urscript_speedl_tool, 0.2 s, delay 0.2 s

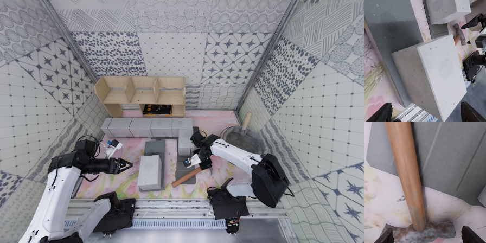R 110 725 262, -8 100 -3, -37 0 93, 69. L -277 597 204, 68 69 26, 74 -62 -27, 70. Camera 804, 0 78 63, 100 0 0

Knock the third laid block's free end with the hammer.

speedl(in_tool([0.001, -0.008, 0.002, 0.04, 0.01, -0.05]), a=5) # right
rq_move(54) # right
speedl(in_tool([0.000, 0.002, -0.003, 0.00, 0.00, 0.00]), a=5) # left
rq_move(53) # left
